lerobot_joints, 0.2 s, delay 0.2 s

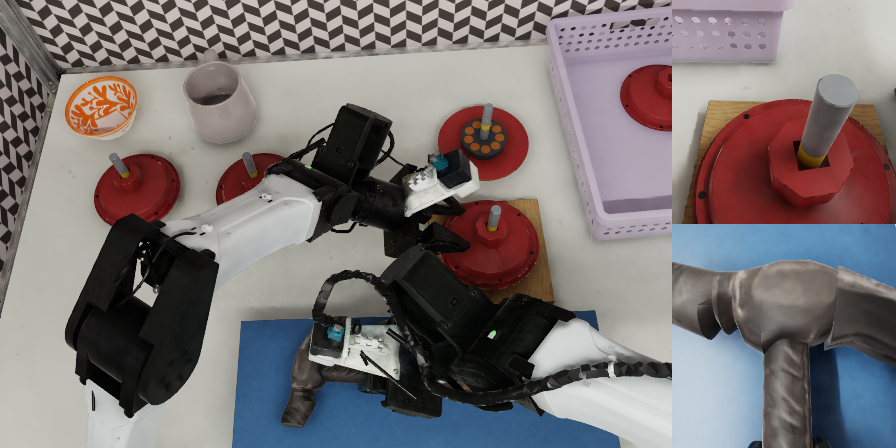R joints 52 92 61 -27 -20 -29, 195 39 107, 2 59 -81, 100 -5 -1, 19. L joints -30 127 89 -13 46 37, 395 -62 78, 1 -84 -54, -99 -7 9, 51. Camera -3 -6 847, 46 11 -88, 6 -99 -10
{"right_j1.pos": 52.0, "right_j2.pos": 92.0, "right_j3.pos": 60.6, "right_j4.pos": -27.3, "right_j5.pos": -19.8, "right_j6.pos": -29.5, "right_grip.pos": 20, "left_j1.pos": -30.3, "left_j2.pos": 126.7, "left_j3.pos": 88.6, "left_j4.pos": -13.4, "left_j5.pos": 46.2, "left_j6.pos": 36.6, "left_grip.pos": 54}

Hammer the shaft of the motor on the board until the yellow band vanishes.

{"right_j1.pos": 52.0, "right_j2.pos": 82.2, "right_j3.pos": 63.7, "right_j4.pos": -25.3, "right_j5.pos": -13.4, "right_j6.pos": -31.6, "right_grip.pos": 0, "left_j1.pos": -27.9, "left_j2.pos": 129.4, "left_j3.pos": 92.7, "left_j4.pos": -15.5, "left_j5.pos": 49.1, "left_j6.pos": 30.2, "left_grip.pos": 54}
